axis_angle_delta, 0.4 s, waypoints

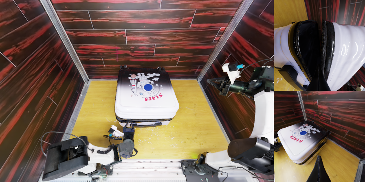R 349 -325 389, 66 68 -32, 72 -70 -2, 0. L 229 106 156, 100 -4 -7, 6 -9 99, 0. Camera -46 58 797, 63 0 -78, 0 -100 -1

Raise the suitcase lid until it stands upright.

right position: 0.0 0.0 0.0; rotation: -0.75 0.13 -0.65 0.1; gripper: 0.0
left position: 0.5 -0.2 2.1; rotation: -0.91 -0.36 0.18 5.9
